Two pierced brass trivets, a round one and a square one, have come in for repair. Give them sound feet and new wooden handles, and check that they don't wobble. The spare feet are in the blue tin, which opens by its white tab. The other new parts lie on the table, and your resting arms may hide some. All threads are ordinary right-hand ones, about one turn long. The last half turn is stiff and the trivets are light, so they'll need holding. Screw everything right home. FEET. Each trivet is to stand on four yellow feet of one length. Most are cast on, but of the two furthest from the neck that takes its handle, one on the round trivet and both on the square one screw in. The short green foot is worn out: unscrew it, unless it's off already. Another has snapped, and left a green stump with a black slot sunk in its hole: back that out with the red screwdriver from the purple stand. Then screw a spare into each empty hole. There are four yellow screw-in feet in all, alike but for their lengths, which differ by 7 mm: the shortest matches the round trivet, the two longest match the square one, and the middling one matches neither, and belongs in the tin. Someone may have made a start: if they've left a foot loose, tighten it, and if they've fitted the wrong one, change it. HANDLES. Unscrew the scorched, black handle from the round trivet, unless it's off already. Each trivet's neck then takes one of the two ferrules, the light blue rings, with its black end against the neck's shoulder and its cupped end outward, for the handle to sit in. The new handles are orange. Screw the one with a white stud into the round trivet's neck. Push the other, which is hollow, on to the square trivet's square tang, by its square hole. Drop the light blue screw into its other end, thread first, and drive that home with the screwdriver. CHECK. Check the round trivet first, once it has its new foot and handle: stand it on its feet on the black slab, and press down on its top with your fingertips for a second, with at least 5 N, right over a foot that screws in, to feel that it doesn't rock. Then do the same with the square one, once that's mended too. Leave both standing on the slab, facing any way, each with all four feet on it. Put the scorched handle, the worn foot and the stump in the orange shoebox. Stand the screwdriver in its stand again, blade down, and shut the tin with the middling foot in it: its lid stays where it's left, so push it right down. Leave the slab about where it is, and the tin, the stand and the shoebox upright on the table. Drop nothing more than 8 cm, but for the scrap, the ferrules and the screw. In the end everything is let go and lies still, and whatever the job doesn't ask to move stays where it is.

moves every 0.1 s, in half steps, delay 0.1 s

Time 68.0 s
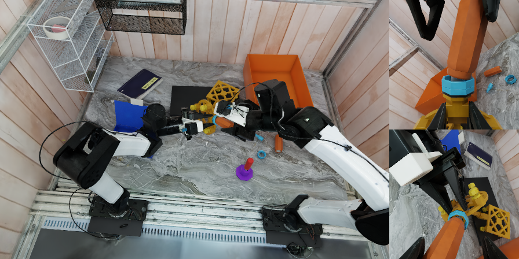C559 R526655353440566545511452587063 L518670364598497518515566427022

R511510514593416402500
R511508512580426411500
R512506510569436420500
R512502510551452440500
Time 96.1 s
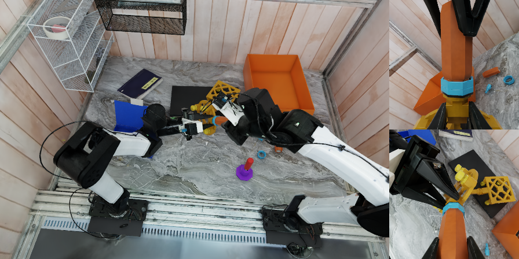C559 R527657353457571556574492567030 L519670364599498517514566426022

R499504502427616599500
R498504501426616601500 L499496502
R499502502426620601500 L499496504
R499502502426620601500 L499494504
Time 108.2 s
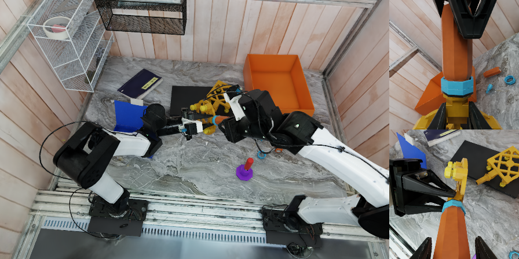C559 R527658353456571555578500563048 L518670364598497517515567427022

R499492504577390408500
R498492501575390407500
R498492501575390407500
R498492501575390407500
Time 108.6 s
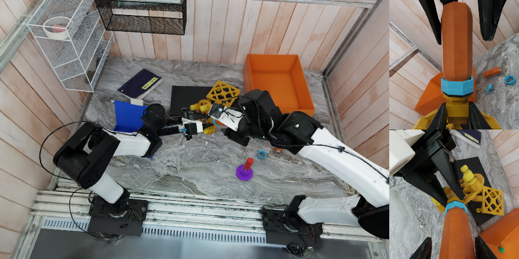C559 R527659352456570555523449583048 L518670364598497517515567427022

R497492503575390407500
R499492504555420435500
R499492504535452460500
R498492501518476482500
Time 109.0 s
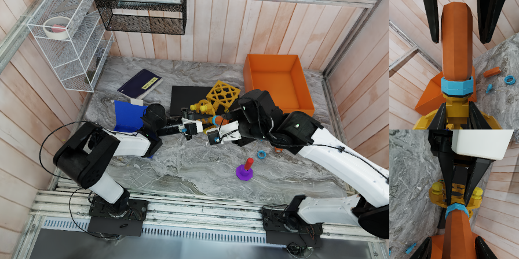C559 R527659352456570556467430563048 L518670364598497517515567427022

R496492501510488493500
R496492501505494497500
R496492501
R498492501
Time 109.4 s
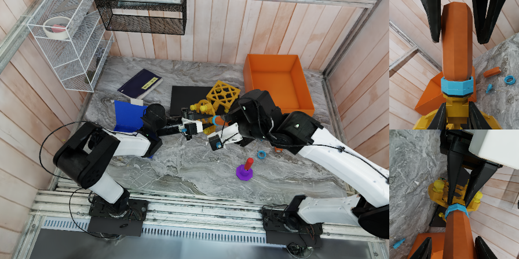C559 R527659352456570556460429558048 L518670364598497517515567427022

R498492501
R498494501
R498494501
R498496501
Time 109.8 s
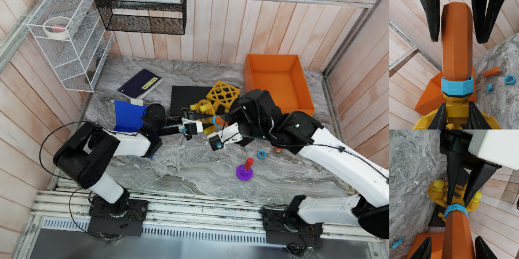C559 R527658352456570556460429558048 L518670364598497517515567427022

R499496502
hold
hold
hold
R498500499492512512500
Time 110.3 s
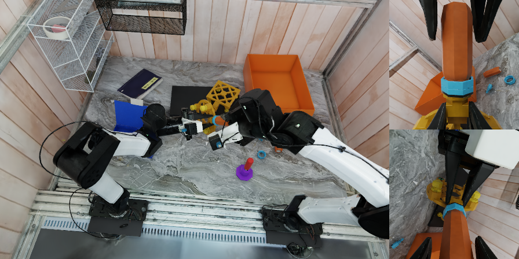C559 R527658353455570556461429558048 L518670364598497517515567427022

R498500499486524521500
R498498501486520519500
R499496502488514513500
R499496502494506507495
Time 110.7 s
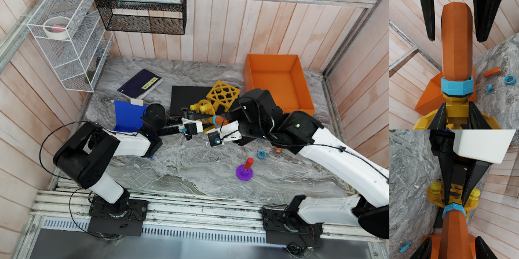C559 R527657353455569556472429565048 L518670364598497517515567427022

R498500499495502503495
R501508498496500499495
R501512498496500499495
R501512498496500499495
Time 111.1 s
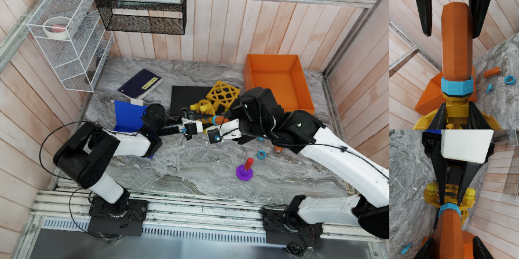C559 R527656353454568557474429565041 L518670364598497517515567427022

R501512498496500499495
R501510498497500497495
R501510498497500497495
R502508501499500498495
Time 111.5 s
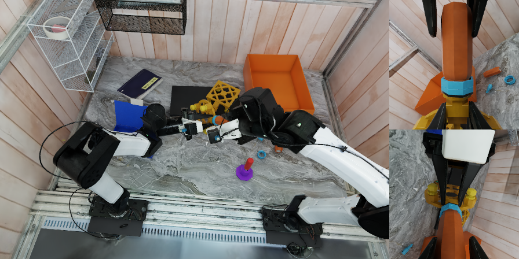C559 R526657353455569556474429566034 L518670364598497517515567427022

R502506499499500498495
R502502499500500500495
R502502501500500500495
R502502501500500500495
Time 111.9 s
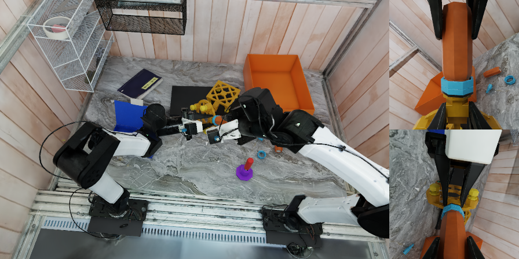C559 R526657353455570556474430566030 L518670364598497517515567427022

R502502501500500500495
R502502501480532525508
R500502500458564550500
R499500502440592576500
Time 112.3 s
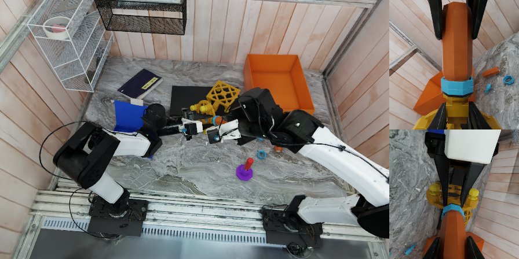C559 R527658352455571555483433572031 L519671363599498516513566426022

R497498503432608590500 L499494504
R497498503426616597508 L501494504
R497498503425620599500 L499494504
R498500501423618598500 L499494504
